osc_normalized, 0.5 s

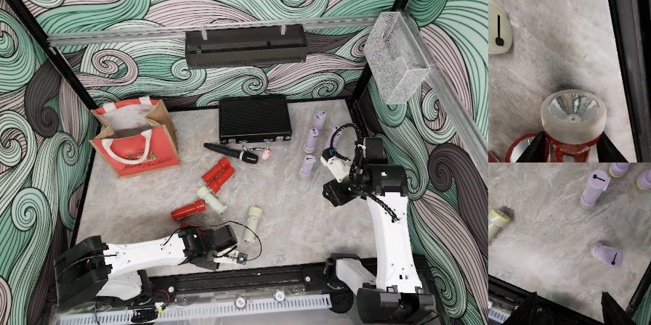R 210 -297 229, 33 15 -93, 42 -91 0, 60. L 103 70 33, 17 -15 -98, -94 29 -20, 47. Camera -111 -27 979, 50 -2 -87, -7 -100 -2

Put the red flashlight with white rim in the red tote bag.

[0.000, 0.000, 0.000, 0.000, 0.000, 0.000, -0.30, 0.002, 0.000, 0.000, 0.000, 0.000, 0.000, 0.01]
